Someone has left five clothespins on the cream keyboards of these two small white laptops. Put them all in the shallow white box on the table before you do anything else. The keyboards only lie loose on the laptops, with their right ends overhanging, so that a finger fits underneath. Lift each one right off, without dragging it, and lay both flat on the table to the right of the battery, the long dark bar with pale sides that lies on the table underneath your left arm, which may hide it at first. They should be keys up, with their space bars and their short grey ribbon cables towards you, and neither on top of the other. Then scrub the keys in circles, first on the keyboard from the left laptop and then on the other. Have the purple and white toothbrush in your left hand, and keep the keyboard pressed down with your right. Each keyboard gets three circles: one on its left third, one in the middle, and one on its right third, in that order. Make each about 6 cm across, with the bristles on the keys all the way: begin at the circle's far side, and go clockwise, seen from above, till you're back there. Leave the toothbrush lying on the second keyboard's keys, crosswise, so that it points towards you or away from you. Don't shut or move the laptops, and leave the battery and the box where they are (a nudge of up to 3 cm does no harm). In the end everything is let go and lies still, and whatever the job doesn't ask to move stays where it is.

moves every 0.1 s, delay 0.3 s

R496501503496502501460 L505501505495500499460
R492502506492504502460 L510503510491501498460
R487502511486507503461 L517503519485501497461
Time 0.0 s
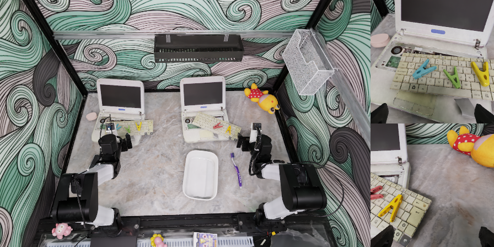C558 R582725379499543590600498502093 L423724374483548586598502518093

R484500514482509504480 L522503525482501496480
R485504513478512504490 L523507523477500496490
R487513508474513504500 L522513518474499496500
R489521503471514503500 L522516514472499496500
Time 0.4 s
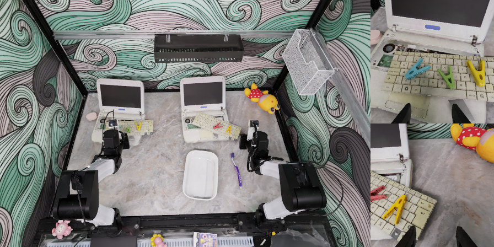C558 R579725382499550587600500501039 L427724378486556582599502516040

R489524499470514503500 L522518511471499496500
R490521497471514503500 L521517509471499496500
R491517496474513502500 L520515505474500496500
R494514494478511501500 L517513500477500497500
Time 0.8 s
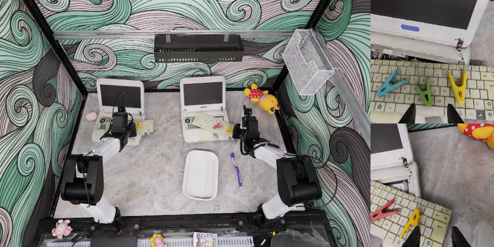C558 R572724390503565576600504492035 L435724389490572569599501513034

R494513493479510501500 L514512496480500497500
R494512493481509500500 L512510495483500497500
R494509495483508500500 L511508496486500498500
R494508494485507500500 L510506497488500498500
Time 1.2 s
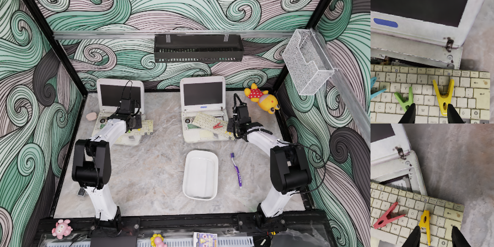C558 R567726393507580559598505482035 L440727395493585552599500513034

R498507492488505499500 L508504497492500498500
R497506493489505500500 L506503496494500499500
R495506494489504500500 L504502496496499499500
R493505498489504500500 L504501498
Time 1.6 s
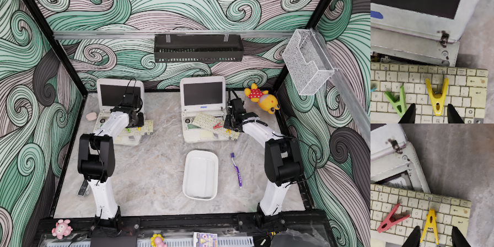C558 R565728394509587548597504475035 L442729396494591542599500513034

R493504497490503500500 L504500500
R495504494492503500500 L504499501
R497504491494502500500 L504500501
R498504492495501500500 L502500501
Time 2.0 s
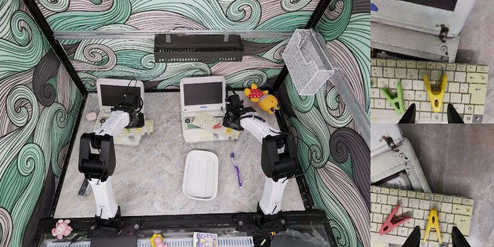C558 R564728395510591541596502471035 L443730394495592539599500513034

R498503494496500500500
R498503496497500499500
R498502497
R498501499
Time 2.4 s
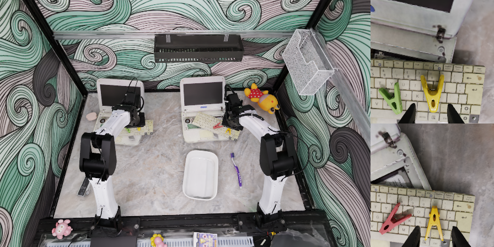C558 R564729394511592537595501469035 L444729395495592538599500513034

hold
hold
hold
hold
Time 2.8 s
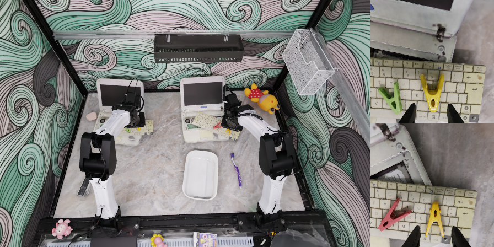C558 R563729393511593535595500470035 L444729395495593538599500513034

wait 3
R501508500 L500507500
R501516499 L500515500
R501521499 L500519500
R501525498 L500523499
R500524498 L500524497
R499522499 L500523498
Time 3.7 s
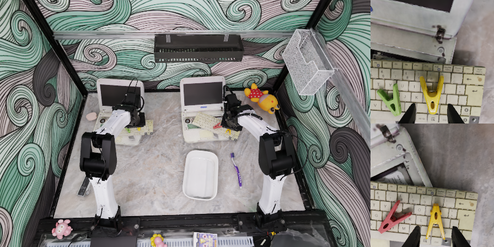C558 R563730393511593535595500469035 L444730395495592538599499513034

R499518497499500500500 L500519496498501500500
R499515494497500500500 L500516493497501500500
R500511494497500500465 L500512493497501500466
R500508494498500500465 L499509494498500501466
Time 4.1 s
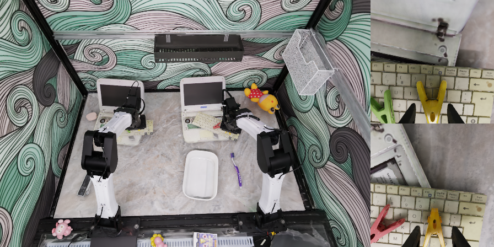C558 R563737393511593534595500469035 L444736395495593537599500513034

R499506495498500500484 L499508494498500501480
R500506495498500500486 L499508494498500501483
R500506495498500500486 L499508494498501500483
R500506495498500500486 L500508494498501500483
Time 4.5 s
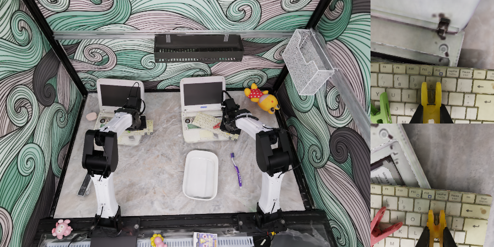C558 R563738393512594533595499469014 L444737395495593537599500513018

R500495496499500500490 L500497495
R500483498500500500490 L499485497500500500490
R499472499501500500490 L499473499
R499461502 L499463500501500500490
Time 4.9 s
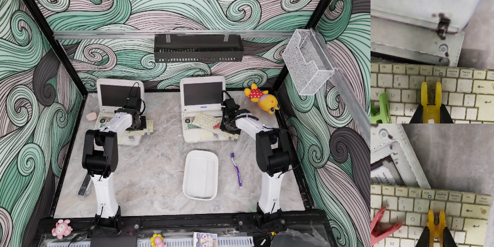C558 R563738393512594533595499469014 L444738395495593537599500513018

R499463505504500501490 L500464501
R499469505505500501490 L500469503504500500490
R500476502504500501490 L500473502504500500490
R500477502505500501490 L500474503505500500490
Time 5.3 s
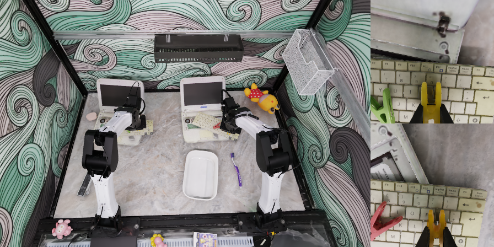C558 R563736392512594531595498469014 L444736395495594534599500513018

R500477504505500501490 L500473504505500500490
R500477504506500501490 L501473505505500499490
R499479504505500501490 L501475505505500499490
R500485504504500501490 L501482505505500500490
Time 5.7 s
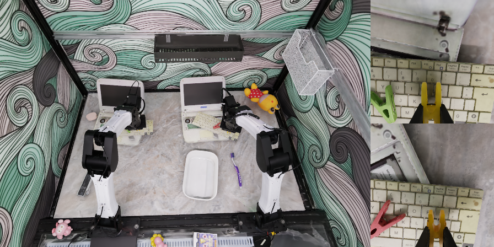C558 R563734392512595530595497469014 L444735394495594533599501513018

R500494503 L500492502
hold
R501502501 L500505500
R501502501 L500505500
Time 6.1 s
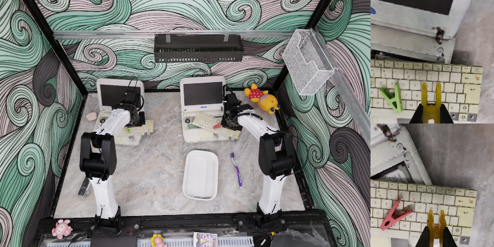C558 R562729393511593535595500469014 L444728395495592538599499513018

R501502501 L500505500
R500502501 L500505500
L500505500
L499504500
R501502500 L499504500
R501503500 L499504500
R501503500 L499504500
R500503500 L499504500
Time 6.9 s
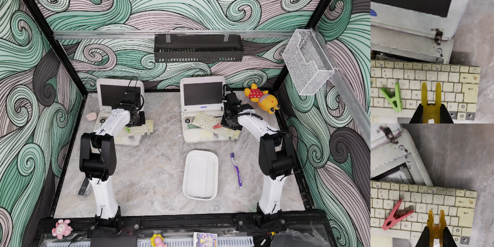C558 R562728393511593535595501469015 L444727395495592538599499513018

R500503500 L499504499
R500502500 L500504499
R501503500 L500504499
R494498488499499500490 L500504499
R487494477 L500504499
R481491466499497500490 L500503499
R477484459500497500490 L500502499
R478480458501498501490
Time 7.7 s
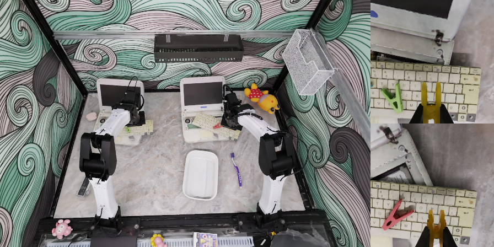C558 R562728393511593535595500469015 L444727396495592539599500513018

R480481458501499501490
R482486457500499500490
R482490455
R483493455499499500490
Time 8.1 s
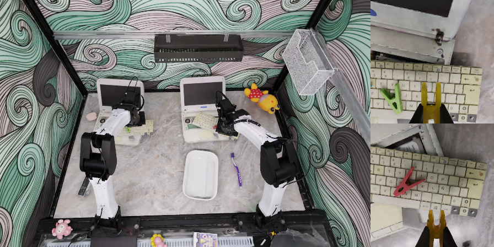C558 R554725382509593535597500474015 L444728396495592538599500513018

R484493455
R485493455500500500490
R484493456500500500490
R485495455
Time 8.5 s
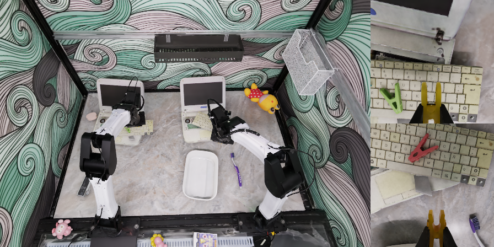C558 R547722370508593536597500478015 L444728395495592538599500513018

R486496456499501499490
R487498455499501499490
R488498455499501499490
R489499455499501499490
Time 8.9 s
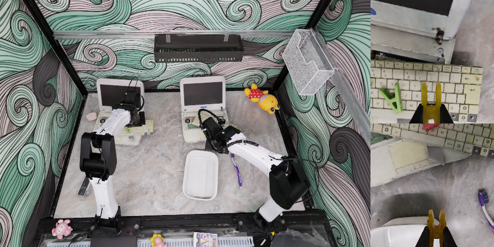C558 R539720357506593537598501481015 L444728395495592538599500513018

R489499456499501499490
R490501456
R490503457499501498490
R491506458
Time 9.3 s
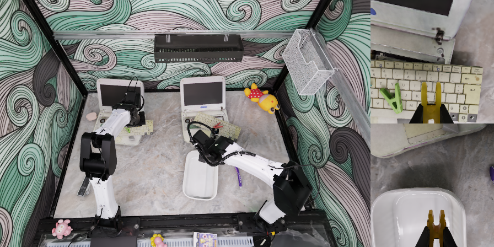C558 R531720345505593536599501485015 L444728395495592538599500513018

R493508458500502498490
R496518464500502498490
R499526470500502498490
R503536482500503498490
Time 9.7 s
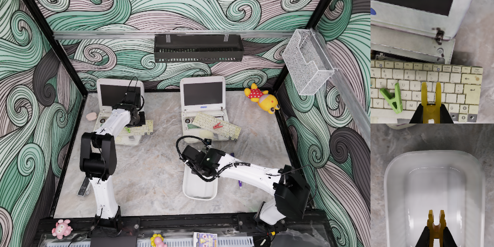C558 R523720332503593537599502489015 L444728395495592538599500513018

R504542491500504498490
R504546497500503499490
R503545499
R502529499501501500520
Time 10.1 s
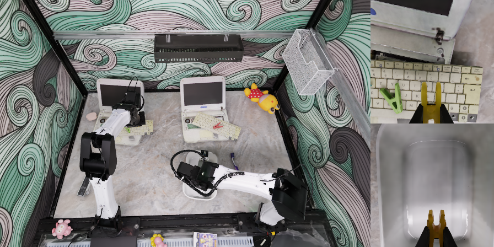C558 R521728323503593536599501489015 L444728395495592538599500513018

R500516499502501501520
R500506499502501501517
R504505498
R508505497
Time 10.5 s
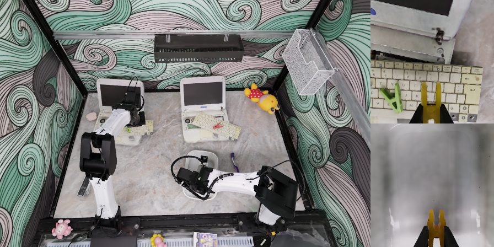C558 R522739323505593535599500487025 L444728395495592538599500513018

R509505496500500497500
R508504496499500497500
R505502498
R504500499 L511498491500502500490
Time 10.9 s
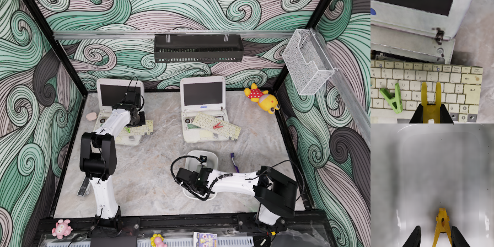C558 R521740323503593537599502487034 L444728395495592538599500513018

R503500499 L521497482500503500490
R503486499 L531493473500504499490
R503471499 L535482473502504499490
R501456501 L534471477506503499490
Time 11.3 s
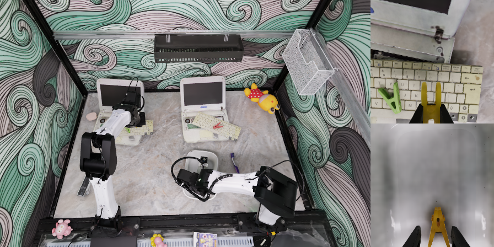C558 R522740323504593537599501487034 L444729395495592538599500513018

R496445504501501503500 L532470478506502499490
R500448512501504502500 L530475476505501499490
R507456518500506500500 L529479474504501499490
R515472529500510499500 L528480473503501499490
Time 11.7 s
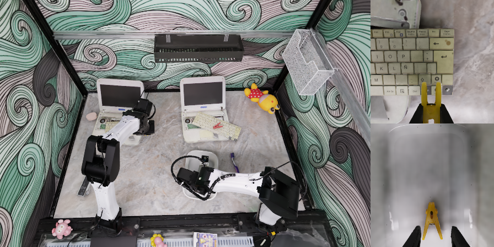C558 R523734322506593536599499487034 L457731384498594534600501505018

R518482537500513499500 L529480473503501499490
R513489528500509499500 L518481482503499499490
R509494530500509499500 L517482480502499500490
R509497534500510500500 L518483477502499500490
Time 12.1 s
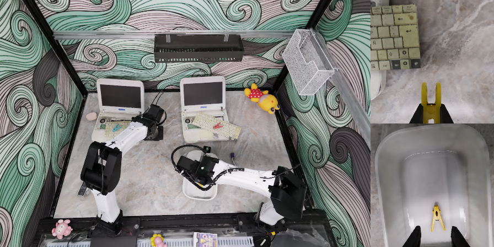C558 R524723328507593536598501479034 L469728375500593536600500501018

R505497528500507500500 L511484481
R507497533500509501500 L517483477501501500490
R507496536500509501500 L519483476501501500490
R503496529500507501500 L512484481
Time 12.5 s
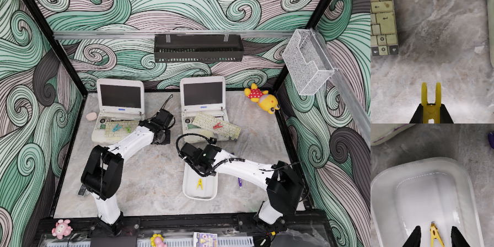C558 R528722338513593535594499466034 L477726370501593537600500498018

R507497533500509501500 L517484477501500500490
R504497521500505501500 L507485485
R500496515 L500486491
R499496507 L495486496
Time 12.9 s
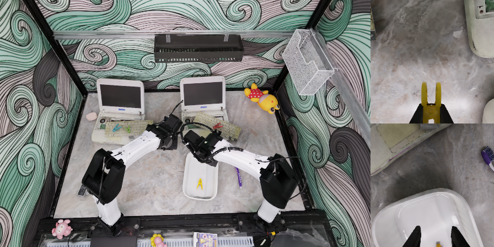C558 R531722348517593533590499456034 L486725363503593536600499494018

R497496505 L493486498502498500490
R497496505 L493486498
R497496505 L494486499
R498497505 L495489499
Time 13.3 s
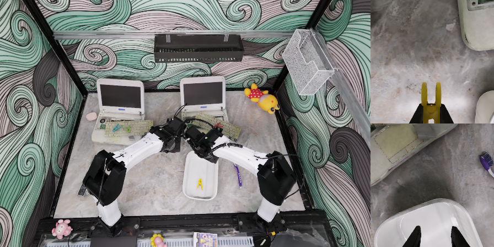C558 R532722351518593532588499453034 L488725361502593536600499495018

R499499503 L496494499
L498499499
hold
hold
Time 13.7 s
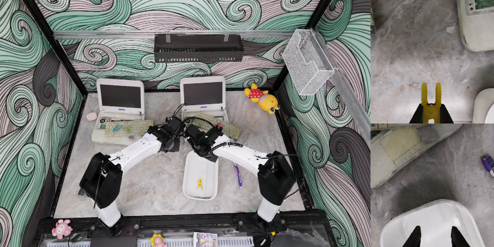C558 R531721352517593533588501453034 L487721360503593538600499496018

hold
hold
R507501509500501500500
R515502519500503500500
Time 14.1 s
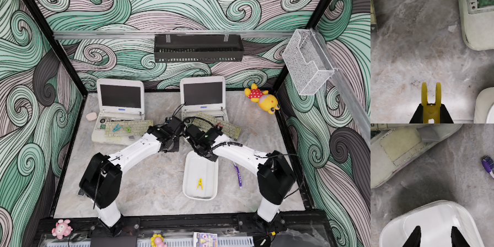C558 R532721352517593533588500453034 L487721360502593537600500496018

R521502527500505500500
R522502531500505501500
R518502532501504501500
R516502533501504502500
R513503535501506502500 L510500493501501500490
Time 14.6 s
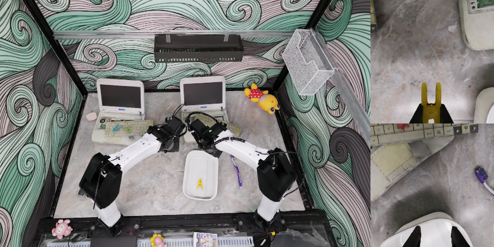C558 R538722358520593531586498448034 L487721360502593537600500496018

R511504536501508502500 L519500485500502500490
R507506537501511501500 L527500478500503500490
R505507536501513501500 L531500474500504500490
R503509535500516500500 L529501474
